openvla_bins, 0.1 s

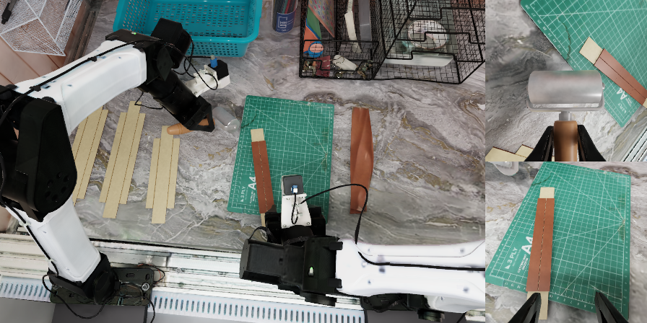R 93 94 661, -2 -43 90, 99 -11 -3, 52. L -81 -83 727, 44 40 80, 60 53 -60, 23. Camera 721, -4 -36 -93

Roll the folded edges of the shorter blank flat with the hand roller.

126 123 130 119 129 129 154 120 116 133 145 147 136 0
